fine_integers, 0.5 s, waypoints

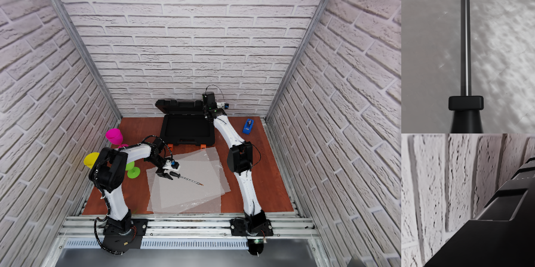R 647 -102 247, 90 3 -43, -43 -2 -90, 65. L 270 102 32, -21 -60 -77, -94 34 -1, 61. Camera -123 -50 891, 63 -1 -78, 0 -100 1
64680,-10216,24736,-15524,14930,-9535,6488,26982,10195,3228,14464,-20689,5299,6079

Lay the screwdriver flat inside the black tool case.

64530,-10176,25007,-15548,14863,-9493,6424,27022,9728,2395,14524,-20452,5190,5966
